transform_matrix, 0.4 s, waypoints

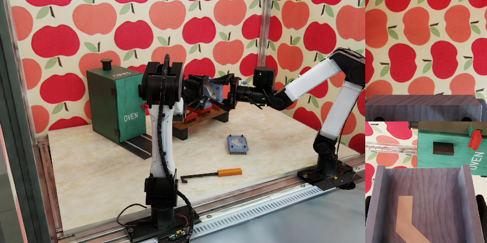R 312 -26 250, 69 72 1, 9 -7 -99, 78. L 351 -19 252, 42 -90 8, -6 6 100, 78. Camera -699 577 632, 83 -40 -40, -43 -90 0
right matrix: 0.718 0.090 0.690 0.312 -0.687 -0.065 0.723 -0.026 0.110 -0.994 0.015 0.250; gripper: 0.078
left matrix: 0.903 -0.062 0.424 0.351 0.428 0.064 -0.902 -0.019 0.029 0.996 0.085 0.252; gripper: 0.078

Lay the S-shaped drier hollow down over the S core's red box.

right matrix: 0.718 0.088 0.690 0.312 -0.687 -0.065 0.723 -0.026 0.109 -0.994 0.014 0.250; gripper: 0.069
left matrix: 0.904 -0.054 0.423 0.351 0.426 0.060 -0.903 -0.018 0.024 0.997 0.078 0.249; gripper: 0.075
